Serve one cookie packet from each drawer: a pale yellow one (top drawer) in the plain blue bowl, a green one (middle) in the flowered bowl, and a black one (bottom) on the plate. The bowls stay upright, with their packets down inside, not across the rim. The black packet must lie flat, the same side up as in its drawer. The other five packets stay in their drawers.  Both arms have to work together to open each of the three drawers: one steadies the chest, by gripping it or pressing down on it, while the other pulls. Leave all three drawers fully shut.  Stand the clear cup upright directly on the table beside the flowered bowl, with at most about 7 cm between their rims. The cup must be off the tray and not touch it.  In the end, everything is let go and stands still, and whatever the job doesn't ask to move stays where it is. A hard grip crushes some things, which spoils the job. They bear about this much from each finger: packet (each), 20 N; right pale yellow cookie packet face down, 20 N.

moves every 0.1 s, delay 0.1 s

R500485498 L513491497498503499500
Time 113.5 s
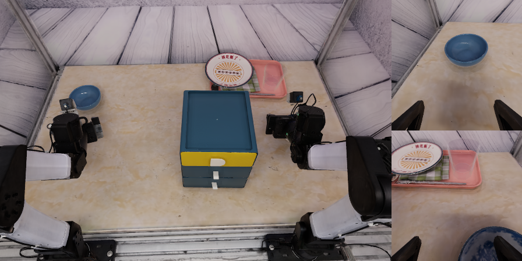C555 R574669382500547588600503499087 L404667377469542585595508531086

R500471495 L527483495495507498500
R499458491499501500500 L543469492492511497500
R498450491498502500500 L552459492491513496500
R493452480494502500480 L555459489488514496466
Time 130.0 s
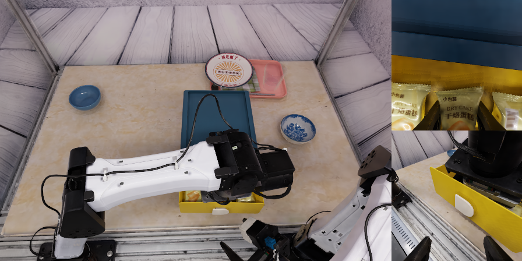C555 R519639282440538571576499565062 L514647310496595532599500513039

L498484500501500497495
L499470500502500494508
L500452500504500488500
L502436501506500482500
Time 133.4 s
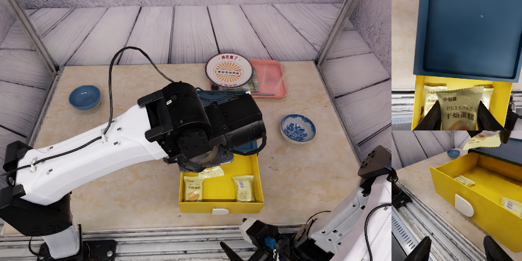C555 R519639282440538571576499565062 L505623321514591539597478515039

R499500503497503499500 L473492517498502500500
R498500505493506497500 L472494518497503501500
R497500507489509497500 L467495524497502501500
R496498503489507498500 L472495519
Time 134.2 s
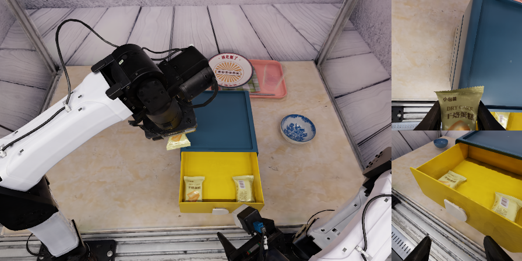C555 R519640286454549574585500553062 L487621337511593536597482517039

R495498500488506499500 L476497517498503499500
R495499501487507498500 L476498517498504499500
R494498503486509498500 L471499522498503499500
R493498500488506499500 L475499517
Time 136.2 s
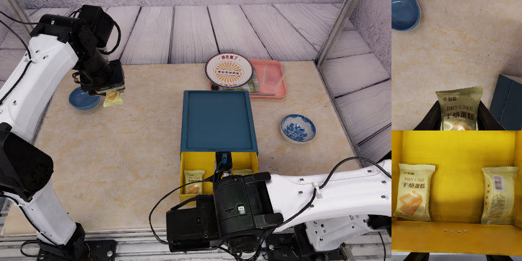C555 R514640296501589545600498501062 L443632376503595532598490519039

R497497517513500501500 L480515523
R496497520516500502500 L481514523
R495496522518500503500 L481513525502502499500
R495496525521501503500 L476515530503502499500
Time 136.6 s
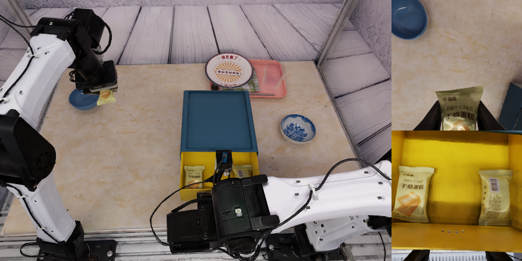C555 R515641300503584554600496501062 L435638383502595530598492519039

R494494520517500504500 L481511525503501499500
R493493520518500505500 L481509526504502499500
R493493521519500505500 L480507528504502499500
R493493524521500505500 L475509532504502499500
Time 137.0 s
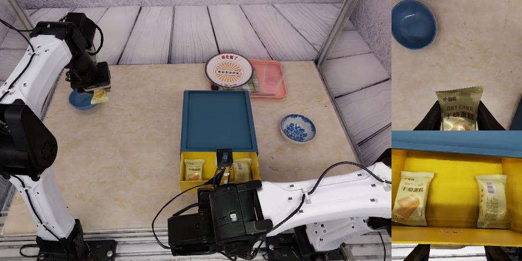C555 R516641305504576565600495501062 L427644389500596529598494519039

R493493519517500505500 L479509526503501499500
R493492520518500505500 L480511524503501499500
R492492521519501505500 L480510525503502499500
R493492524521501505500 L474511531504501499500
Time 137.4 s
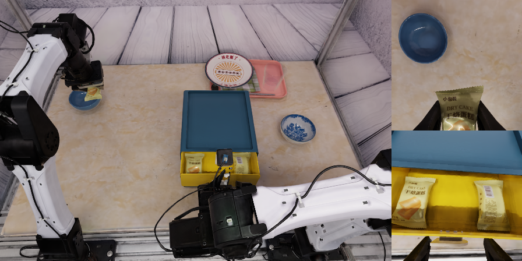C555 R516642309503566575600495501062 L419648396499596530598496519039

R493492520517501505500 L478509526504501499500
R493492521518501505500 L478512524503501499500
R493492522519501505500 L479512525503502499500
R494492525521501504500 L475513531504502500500
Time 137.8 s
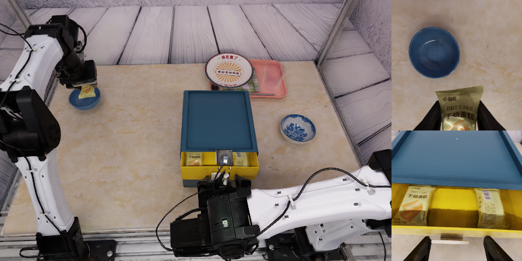C555 R516642314503555583600495500062 L411653403497595530598497519039

R493492520518500504500 L479511523503501499500
R493491519515500504500 L481513519
R493491520514500504500 L483512519502501499500
R494491522511500504500 L483512522503501500500
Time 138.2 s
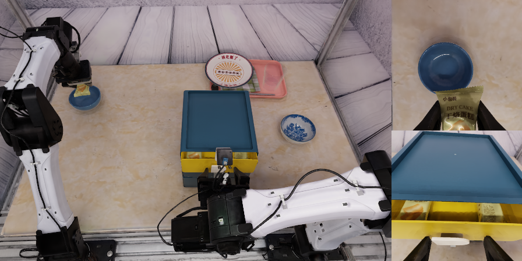C555 R516642320504544590600496498062 L403658410496595531598498519039

R494491521508499504500 L481516520
R493489514506499504500 L485520513501501500500
R493487509505498505500 L488521510
R494488505505499504500 L491520508
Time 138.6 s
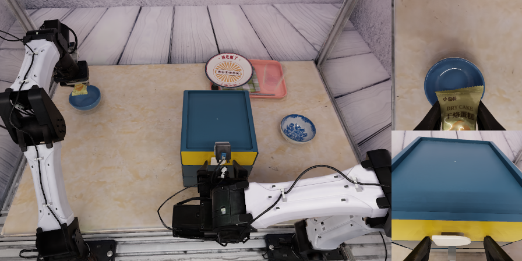C555 R516643324504540592600495498062 L398664416494594532598500518039

R495488505505499505500 L494522508501501500500
R496489492505500505500 L495525506
R496489479505500505500 L497527504
R497498472503500504495 L497525503
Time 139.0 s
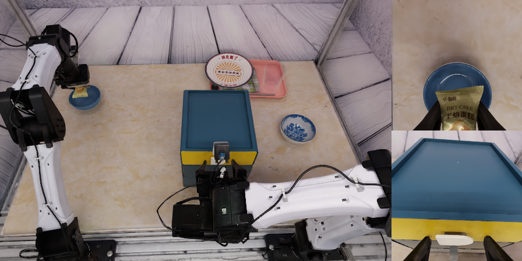C555 R515642323503539592600496499062 L396669417494594533599501517039

R499509471500500503495 L497522503
R504520481498502503494 L497517504
R505524487497503503494 L497513504503499499500
R505527491496503502494 L497508504503499499500
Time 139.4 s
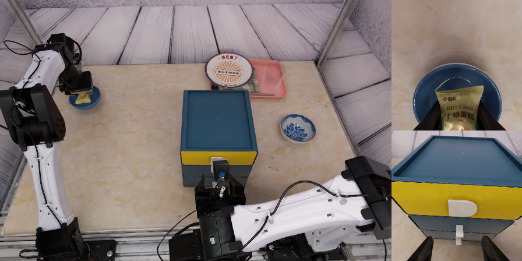C555 R513645315499538593600498501055 L397676416494595531599501516039

R503521493497503501494 L497504504503499499500
R500519494497502502494 L497501504503499499500
R500518495497502502495 L497502503
R500518495497502502500 L497503501
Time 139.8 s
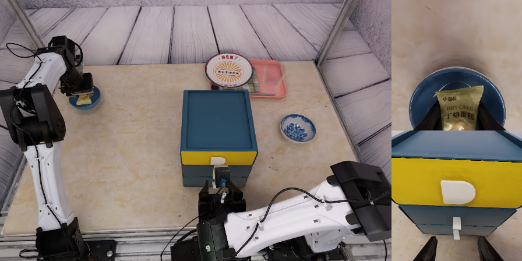C555 R514650314501539592600498499047 L396678417494594532599501516039

R500517495497501501500 L497504500
R499516495497501501500 L498503500
R500515495497501501500 L497503500
R499515495497501501500 L497502500
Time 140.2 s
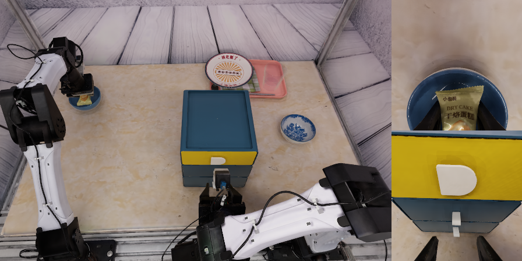C555 R515654314502540592600498499045 L396679417494594533599501516039

R500514495497501501500 L498503500
R500512495497501501500 L498502500
R500509496 L497500500
R500507496 L497500500
